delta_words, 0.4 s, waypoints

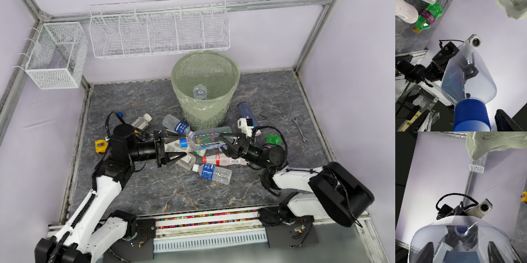R 62 682 351, -89 -29 35, -22 95 21, 57. L -65 663 316, 96 17 23, 1 -82 57, 62. Camera 940, -2 87 49, 100 2 0

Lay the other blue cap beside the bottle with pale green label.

R left 1 down 1 tipaway 0 close 40 L right 3 up 5 away 3 tipaway 18 cw 3 tipleft 5 close 15
